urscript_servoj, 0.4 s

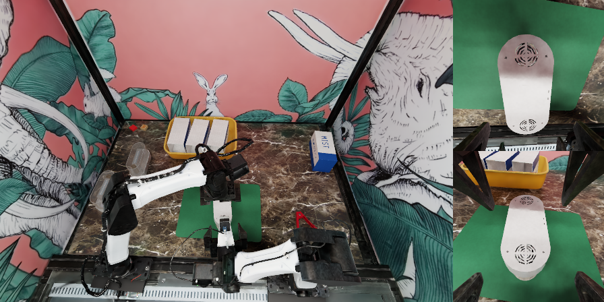R joints 94 89 40 -30 66 78, 136 -46 107, 90 13 -41, 15 -99 0, 95. L joints -56 113 102 -73 -1 -65, 223 -30 145, 6 -8 -99, 14 -99 9, 92. Camera -106 -73 878, 60 5 -80, 8 -100 0
servoj([1.6357, 1.5578, 0.6992, -0.5307, 1.1450, 1.3651]) # right
rq_move(0) # right
servoj([-0.9796, 1.9716, 1.7883, -1.2753, -0.0217, -1.1367]) # left
rq_move(9) # left

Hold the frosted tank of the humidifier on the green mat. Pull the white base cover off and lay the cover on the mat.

servoj([1.5680, 1.7274, 0.5049, 0.2382, 1.2574, 0.9445]) # right
servoj([-0.9899, 2.0317, 1.7402, -1.2267, -0.0227, -1.1534]) # left
rq_move(1) # left
